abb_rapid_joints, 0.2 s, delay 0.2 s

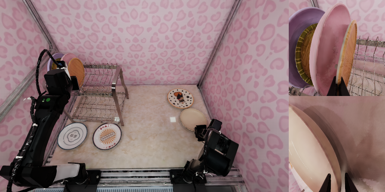R joints -36 84 30 -8 -23 56, 278 -424 20, 57 7 -82, -81 -6 -58, 21. L joints -3 75 88 -32 -22 2, 400 346 421, 89 33 -31, 30 -94 -15, 5. Camera -122 -60 890, 64 0 -77, -1 -100 -1
T_ROB_R: MoveAbsJ [-36.4,84.5,30.4,-7.6,-23.0,55.7], vmax, fine, tool0;
T_ROB_R: g_MoveTo 20.9;
T_ROB_L: MoveAbsJ [-3.3,74.6,88.5,-32.2,-22.2,1.8], vmax, fine, tool0;
T_ROB_L: g_MoveTo 5.4;

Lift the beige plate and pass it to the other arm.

T_ROB_R: MoveAbsJ [-36.2,84.8,30.4,-6.4,-21.2,56.9], vmax, fine, tool0;
T_ROB_R: g_MoveTo 0.0;
T_ROB_L: g_MoveTo 0.0;
